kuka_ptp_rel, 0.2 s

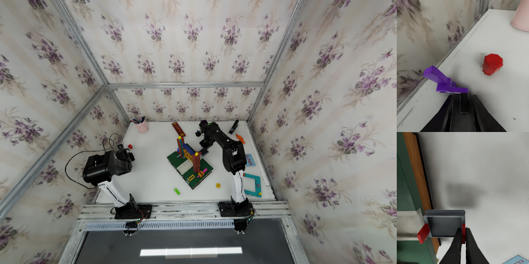R joints 22 123 104 -69 -1 -19, 393 -142 82, 6 4 -100, 65 -76 1, 4. L joints 20 109 33 43 -12 -1, 381 483 14, 69 48 -54, 51 -86 -10, 28. Camera -128 -71 883, 65 -1 -76, -2 -100 0

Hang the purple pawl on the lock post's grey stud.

R: PTP_REL {A1 0.00, A2 0.00, A3 0.00, A4 -0.10, A5 0.00, A6 0.00}
R: GRIP(0.0)
L: PTP_REL {A1 0.00, A2 -0.49, A3 0.07, A4 -0.57, A5 0.01, A6 0.00}
L: GRIP(0.0)
